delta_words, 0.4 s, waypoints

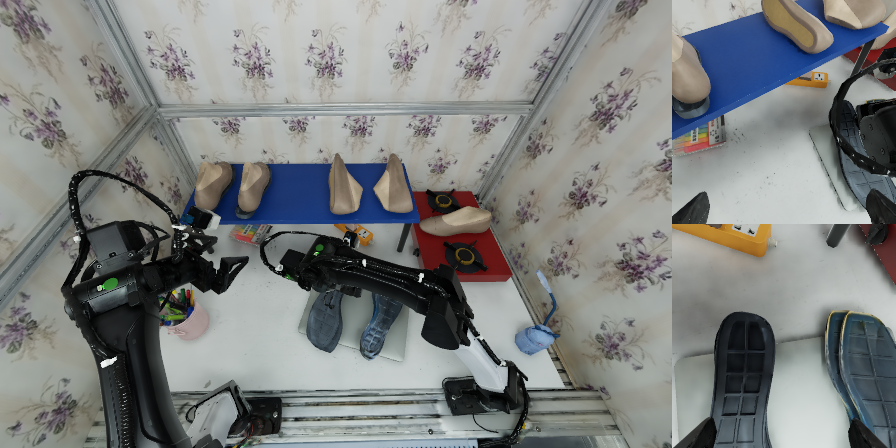R 38 654 366, 35 80 49, 90 -13 -43, 79. L -224 468 319, 49 49 72, 83 -2 -55, 94. Camera 789, 1 76 65, 100 -1 0

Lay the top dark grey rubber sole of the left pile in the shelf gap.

R left 25 down 5 away 1 tipaway 8 cw 5 tipleft 5 close 1 L down 1 tipaway 0 close 1
